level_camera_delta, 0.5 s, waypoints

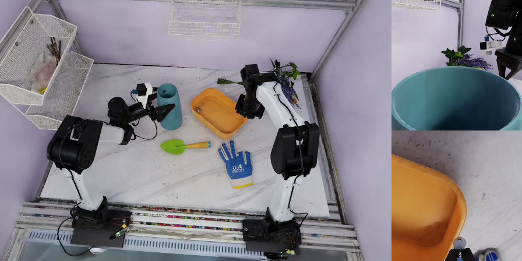R 212 792 516, 5 99 16, 92 1 -40, 3. L -99 710 539, 90 -11 42, 42 -2 -91, 79. Camera 915, 1 87 49, 100 -1 0

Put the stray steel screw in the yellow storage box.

R428546538511542502497 L500500500500500500481
